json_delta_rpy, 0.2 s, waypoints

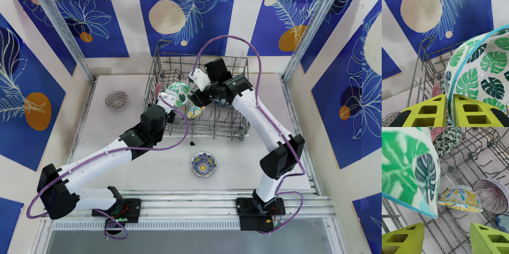R 383 -45 289, 47 46 -75, 75 -65 7, 40. L 343 80 328, 98 -13 -17, -18 -93 -32, 4. Camera -160 -20 960, 51 1 -86, -1 -100 -1

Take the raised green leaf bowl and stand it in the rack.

{"right": {"position": {"x": 8.1, "y": 20.0, "z": 20.0}, "rotation": {"roll": 1.8, "pitch": -2.2, "yaw": 1.5}}, "left": {"position": {"x": -0.4, "y": 0.5, "z": -0.8}, "rotation": {"roll": -0.2, "pitch": 0.2, "yaw": 0.2}, "grip": 0.01}}
